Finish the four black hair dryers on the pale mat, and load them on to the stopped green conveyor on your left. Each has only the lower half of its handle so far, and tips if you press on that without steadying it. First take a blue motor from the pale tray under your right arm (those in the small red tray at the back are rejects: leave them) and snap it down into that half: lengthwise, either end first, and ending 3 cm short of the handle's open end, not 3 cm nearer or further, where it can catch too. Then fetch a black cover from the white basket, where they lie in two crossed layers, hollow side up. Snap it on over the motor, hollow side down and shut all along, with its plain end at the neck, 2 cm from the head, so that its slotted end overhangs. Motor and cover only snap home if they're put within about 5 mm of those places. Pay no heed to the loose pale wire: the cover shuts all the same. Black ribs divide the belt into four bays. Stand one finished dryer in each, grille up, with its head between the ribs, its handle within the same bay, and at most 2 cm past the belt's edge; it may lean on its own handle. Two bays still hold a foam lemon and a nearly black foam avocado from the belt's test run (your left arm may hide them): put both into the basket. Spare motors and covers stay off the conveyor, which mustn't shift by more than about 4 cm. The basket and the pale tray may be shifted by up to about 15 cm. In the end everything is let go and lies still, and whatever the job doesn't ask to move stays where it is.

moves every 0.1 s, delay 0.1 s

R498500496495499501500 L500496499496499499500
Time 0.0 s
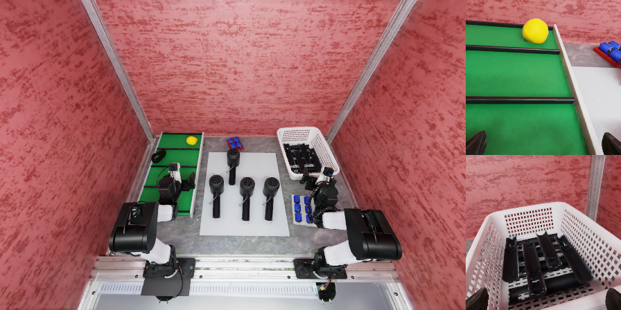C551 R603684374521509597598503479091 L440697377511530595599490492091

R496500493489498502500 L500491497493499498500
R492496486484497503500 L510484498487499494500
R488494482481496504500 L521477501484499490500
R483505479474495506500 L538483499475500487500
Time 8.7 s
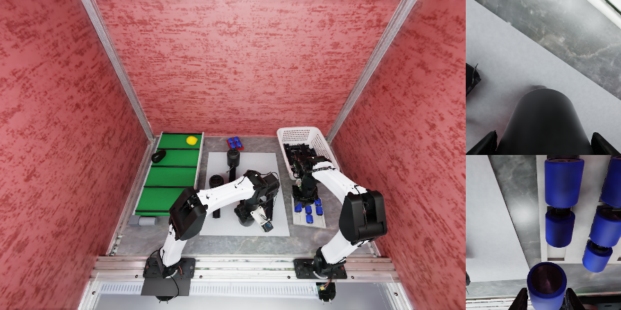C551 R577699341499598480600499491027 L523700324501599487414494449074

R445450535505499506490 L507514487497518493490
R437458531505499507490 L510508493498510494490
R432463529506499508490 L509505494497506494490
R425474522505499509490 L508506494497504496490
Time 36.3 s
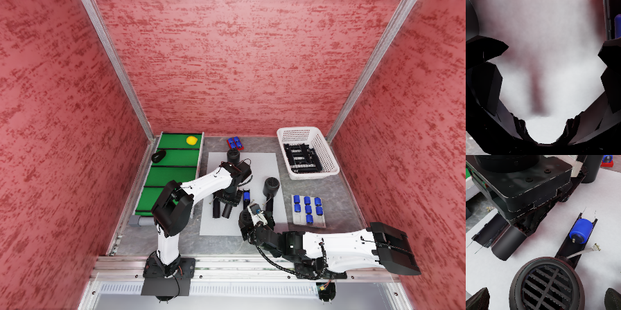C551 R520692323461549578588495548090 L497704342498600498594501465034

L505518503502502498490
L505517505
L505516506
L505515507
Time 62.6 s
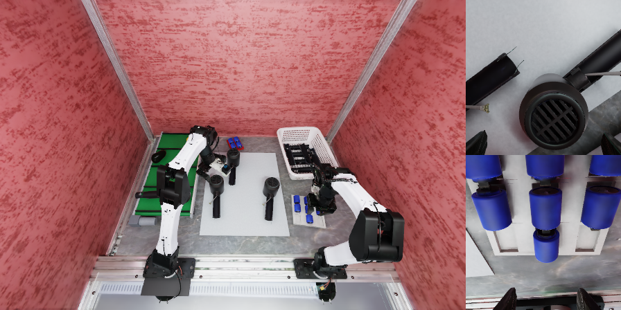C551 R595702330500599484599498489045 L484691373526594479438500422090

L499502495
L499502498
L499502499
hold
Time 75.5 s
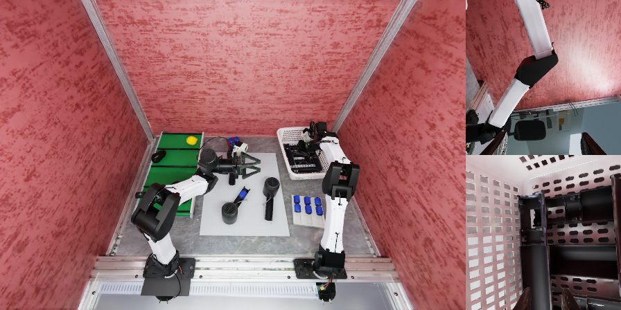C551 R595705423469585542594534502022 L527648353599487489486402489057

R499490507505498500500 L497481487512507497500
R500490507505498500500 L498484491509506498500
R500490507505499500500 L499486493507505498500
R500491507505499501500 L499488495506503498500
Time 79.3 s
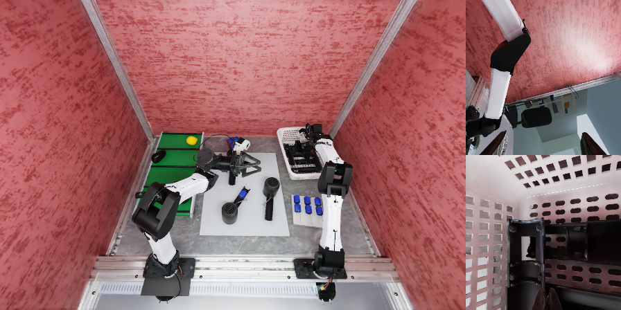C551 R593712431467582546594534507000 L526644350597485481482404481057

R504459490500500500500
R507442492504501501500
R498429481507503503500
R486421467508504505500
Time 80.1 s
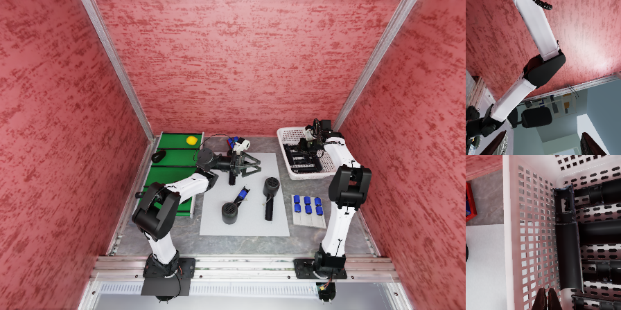C551 R586684410465579551592540501000 L526644350597485481482404481057

R467435451514509516500
R467436450515510518500
R466436448516510522500
R465436448516510525500
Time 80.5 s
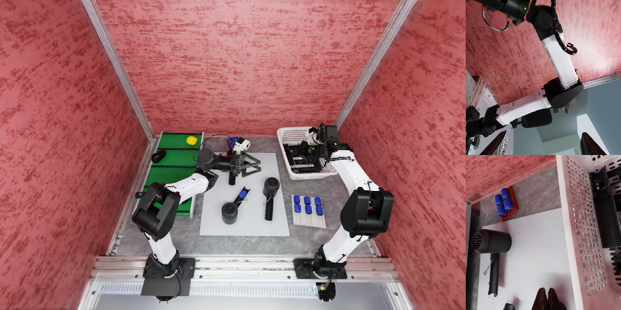C551 R576668391459567562584554497000 L526644350597485481482404481057

R464436447517508530500
R463436447517507534500
R462436445517503539500
R461433444518500544500
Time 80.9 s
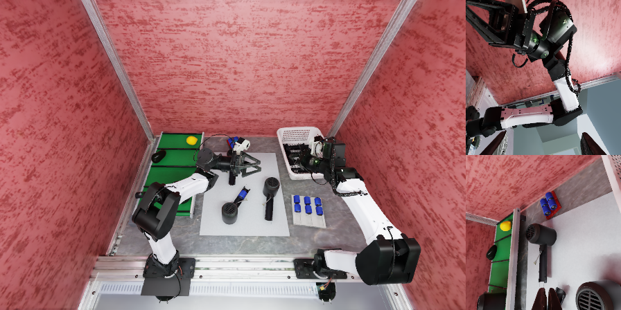C551 R564654371447544573565576501000 L526644350597485481482404481057

R462433447518494548500
R463433449517490550500
R466441463516486547500
R469448473515483543500
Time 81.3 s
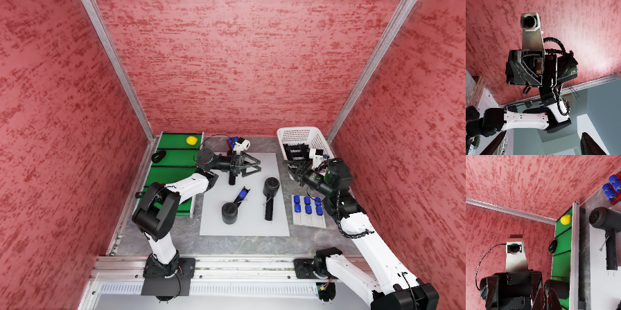C551 R552642355430508571525596515000 L526644350597485481482404481057

R475464489513485535500
R478475496513486529500
R484488502512490521500
R489493504512493516500
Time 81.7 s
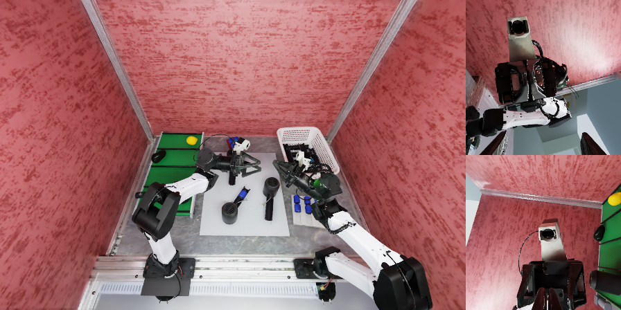C551 R543642357422488562498599517000 L526644350597485481482404481057

R496487498512496511500
R500480492512498508500
R503476488511499506500
R503481489509500504500
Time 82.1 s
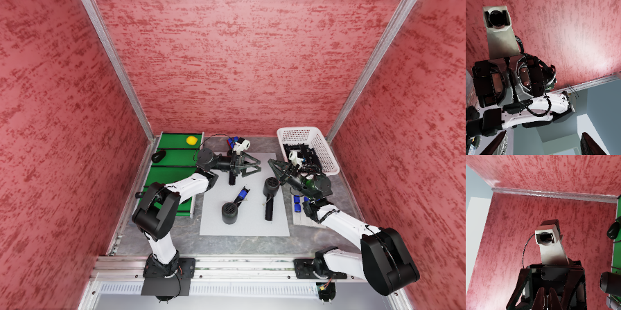C551 R540644359421478558488597520000 L526644350597485481482404481057

R503487492506500503500
R502490493505500502500
R502492494504500501500
R502495495
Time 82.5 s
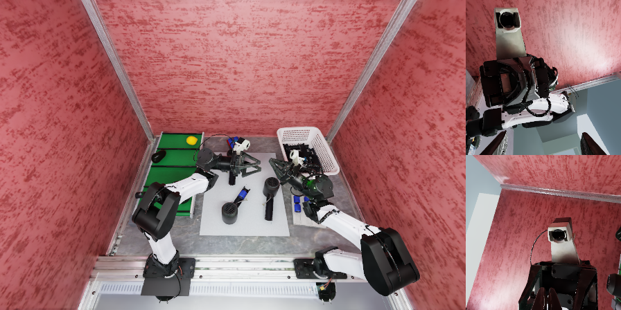C551 R541641358421474556486596525000 L526644350597485481482404481057

R501497497
hold
R500502501
R500502501
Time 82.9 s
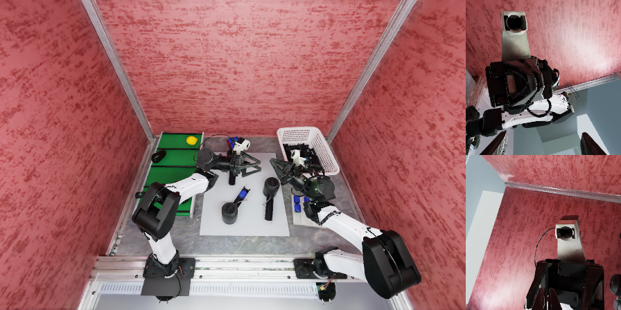C551 R541639357422472555485595527000 L526644350597485481482404481057

R500502501
R500502501
R500502501
R500502501
R500502501
R500502501
R500502501
R506505516498507491500
R512508532497514482500
R521512549496519472500
R529515560495522465500
R537528564492521460500
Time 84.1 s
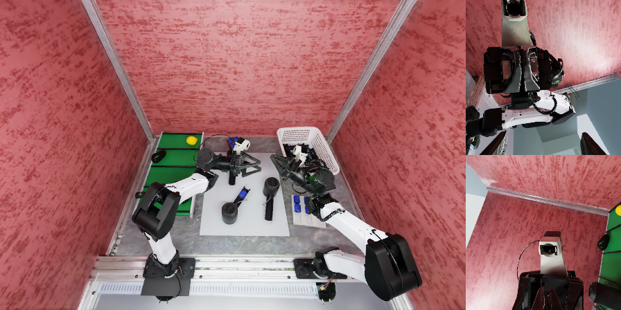C551 R545640367426488566508596527000 L526644350597485481482404481057

R541542564489519456500
R545555561485514455500
R548558556484510455500
R550558549484504457500
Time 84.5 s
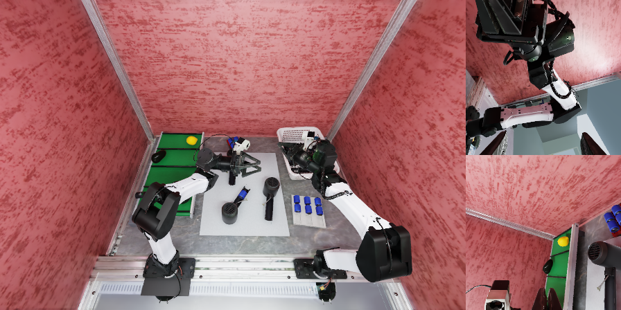C551 R556646385438518576545588516000 L526644350597485481482404481057

R551558543483500459500
R552560538482496462522
R551560534482494465522
R551562530482491469516
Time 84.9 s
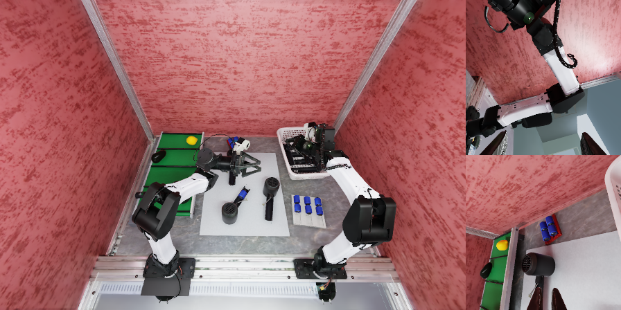C551 R570661402453551572575566503013 L526644350597485481482404481057

R550563527481489473500
R548564527482488477500
R547564527483488481500
R541563528486490485500
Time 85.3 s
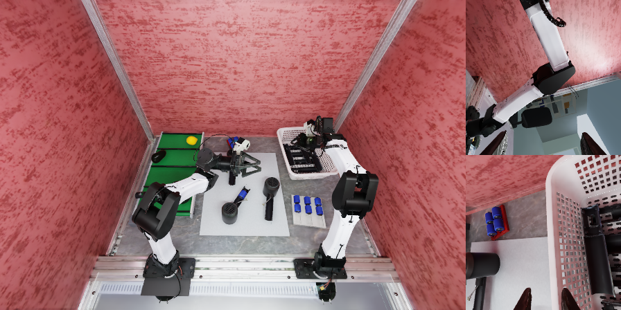C551 R585679415463572559590544502021 L526644350597485481482404481057

R536561530489491488500
R520553520491494493500
R507545511493496496500
R501528500494498498500
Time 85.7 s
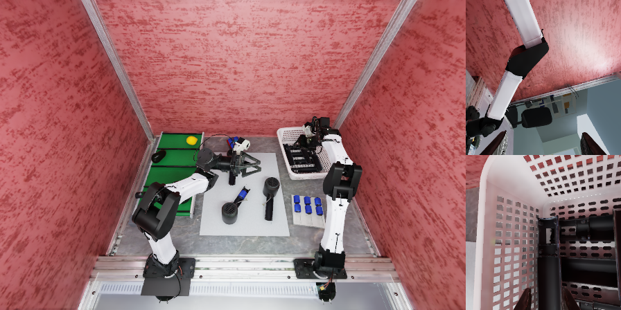C551 R594699426467582547594535506021 L526644350597485481482404481057

R503512501
R502505502
R502504502
R502506501
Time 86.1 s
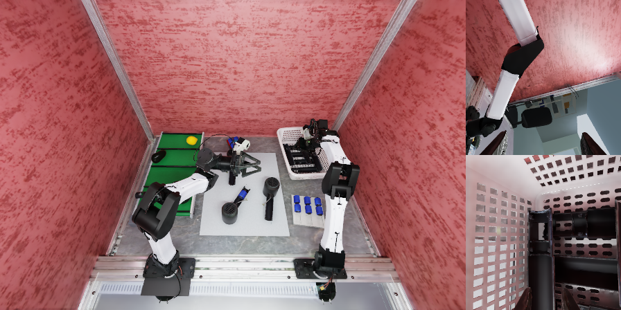C551 R594701426467582546594534507021 L526644350597485481482404481057

R502506501
R502506501
R501505500
R501504499
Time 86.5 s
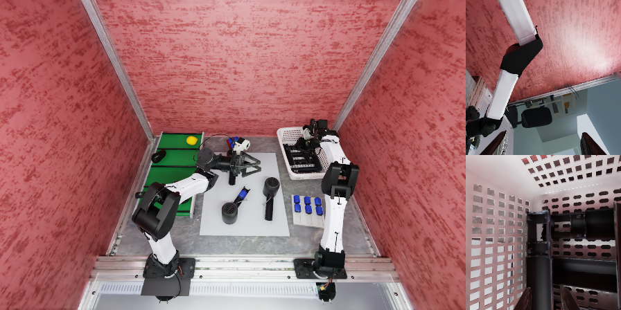C551 R594702426467583545594534507021 L526644350597485481482404481057

hold
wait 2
R499507503501499501500
R497515505502498502500
R494523506502497502500
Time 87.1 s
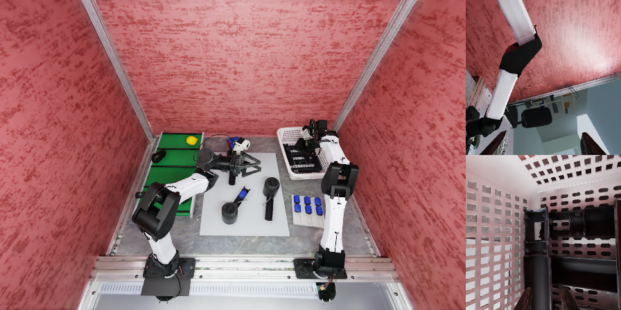C551 R594702426467583545594534506021 L526644350597485481482404481057

R491528506501497502500
R488526508501497502500
R486520510
R486515510501498501500
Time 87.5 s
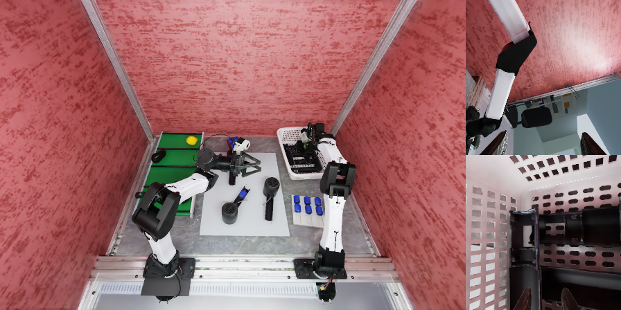C551 R593711428467583544594534507021 L526644350597485481482404481057

R488511509
R492504508
R496499506
R498497505
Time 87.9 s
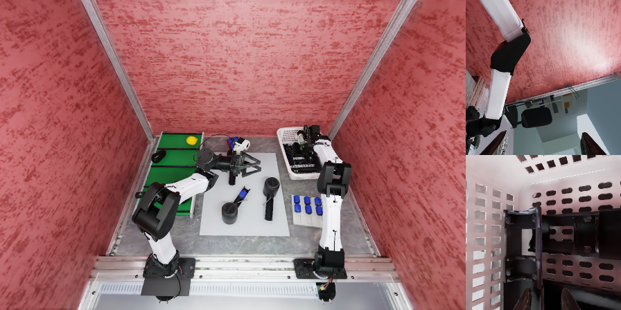C551 R591715429466583543594534508021 L526644350597485481482404481057

R498498504
R498498504
R498498504
R498499502501500501478
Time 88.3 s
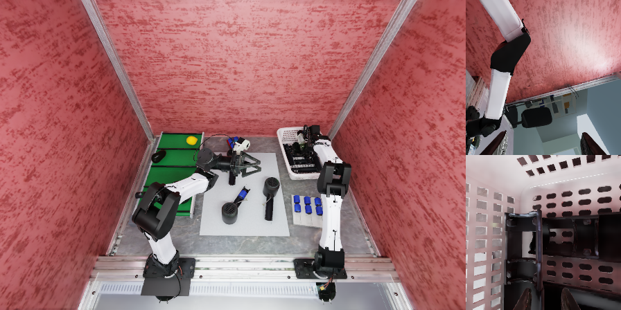C551 R591714430466583544594534509021 L526644350597485481482404481057

R498500501501500501478
R498501498499500501492
R499503495
R502487491
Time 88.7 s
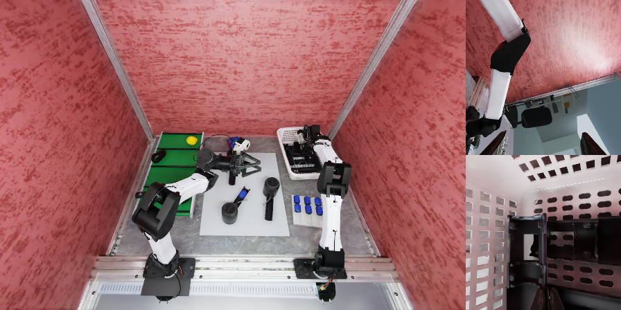C551 R591714430466582545594534508002 L526644350597485481482404481057

R505471488498499500500
R506465488
R508458489499499500498
R506464493
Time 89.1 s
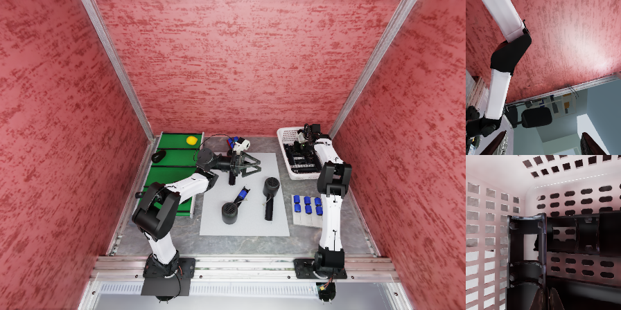C551 R591711429466583543593535508002 L526644350597485481482404481057

R506475493
R505482492
R505482494
R505481496
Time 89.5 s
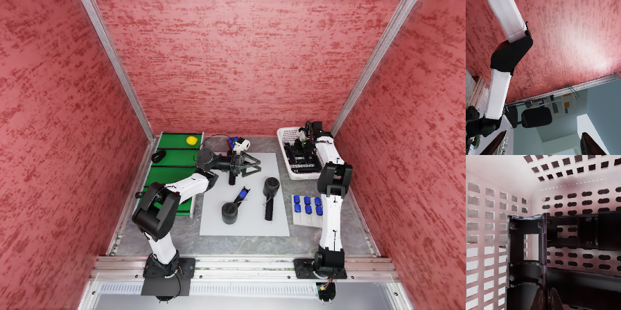C551 R591708428466584542593535508002 L526644350597485481482404481057

R505481496
R504481497
R502482499503500500498
R499487500
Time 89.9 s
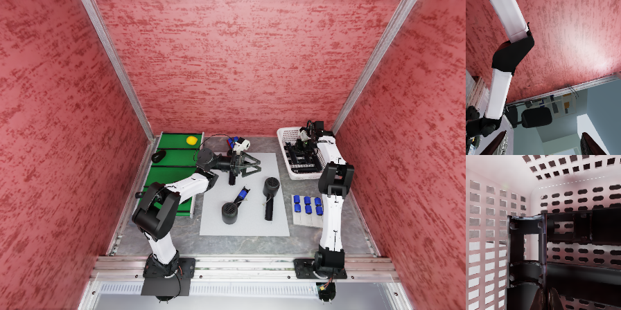C551 R593704427466583543594534508002 L526644350597485481482404481057

R498496500
R498505499
R499508499
R499508499
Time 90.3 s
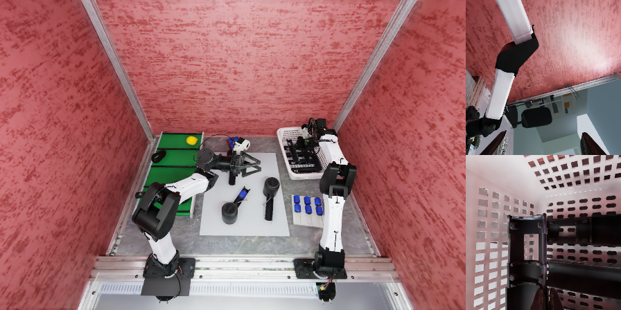C551 R593701428466582545594534509002 L526644350597485481482404481057

R499508499
R500508499
R500507500
R500505501
R500504501
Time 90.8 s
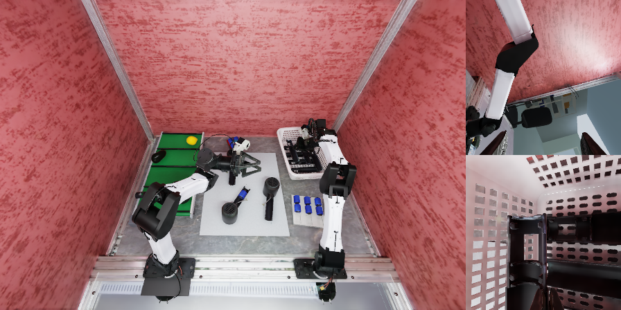C551 R593702427466583544594534509002 L526644350597485481482404481057

R500504501
R495488493501502501498
R489473486503503503498
R483449470505505505498
R477419464510507506498
R470403459515508508498
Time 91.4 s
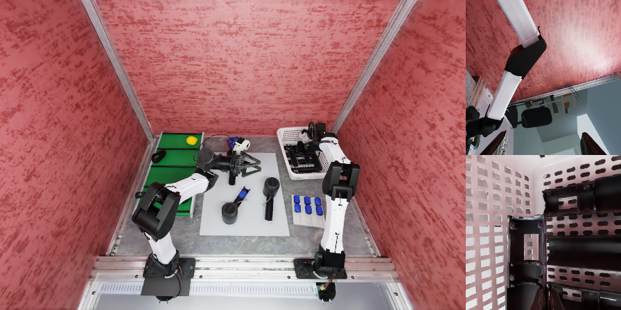C551 R591699416465584541593538502002 L526644350597485481482404481057

R466405457516508510498
R465420452514509513498
R466435449512511516498
R465444446511512520498
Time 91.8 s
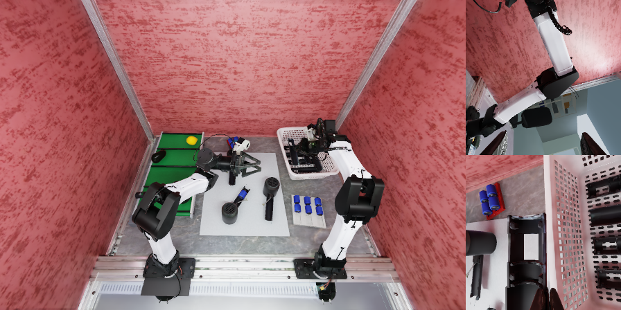C551 R582675401462575554589545501002 L526644350597485481482404481057

R463443445512512523498
R460440445514512528498
R459439445516511533498
R457440443517508541498
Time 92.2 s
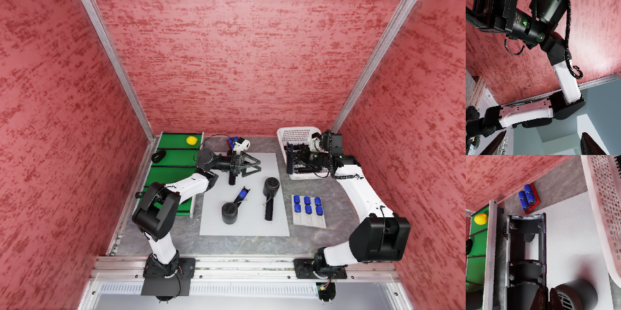C551 R571662379454561564578563496002 L526644350597485481482404481057

R456440444517505547498
R456440450517499551498
R457437456517493554498
R463439471516489550498
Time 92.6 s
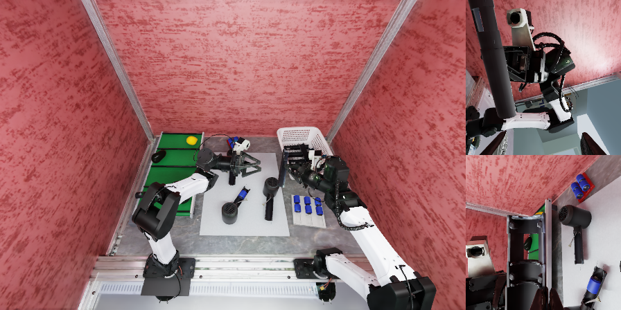C551 R555651356434524571539592505002 L526644350597485481482404481057

R467441480516486546498
R472447493517487538498
R475455499518487533498
R482467506517491525498
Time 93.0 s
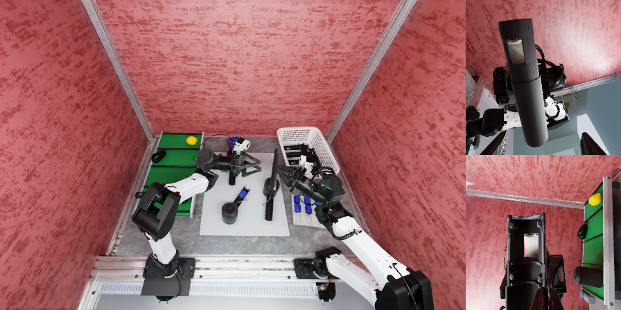C551 R546646354423496564506599513002 L526644350597485481482404481057

R487474508516494519498
R494473501515497513498
R499471494513498510498
R501472491511499507498
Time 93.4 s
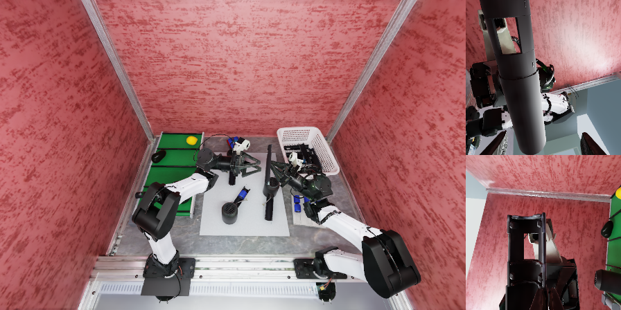C551 R541645359421480558489597520002 L526644350597485481482404481057

R501479492508500505498
R501486495506500503498
R501488496505501503498
R501490497504501502498
